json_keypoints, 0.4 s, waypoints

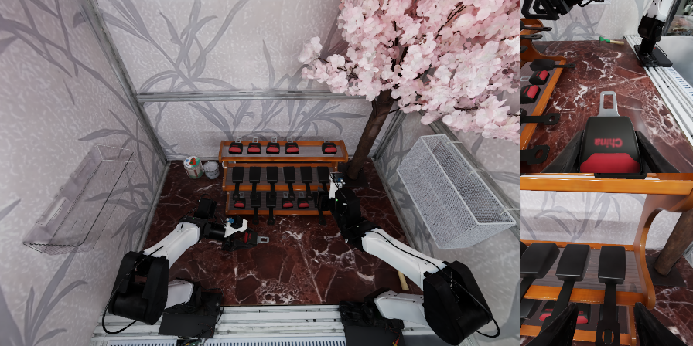R 383 -173 199, 93 10 -36, 12 -99 1, 62. L 194 118 140, -1 -93 -36, -100 0 1, 51. Camera -125 51 905, 63 5 -77, 6 -100 -1
{"right": {"points": [271.5, -185.3, 242.5, 377.8, -132.1, 198.3, 387.4, -213.6, 199.4]}, "left": {"points": [195.1, 229.3, 183.2, 158.8, 117.7, 140.1, 229.4, 117.4, 139.1]}}

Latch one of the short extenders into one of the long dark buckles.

{"right": {"points": [284.2, -181.6, 240.4, 395.0, -136.2, 198.5, 398.3, -218.3, 198.6]}, "left": {"points": [195.1, 229.3, 183.2, 179.6, 117.6, 139.8, 208.6, 117.5, 139.4]}}
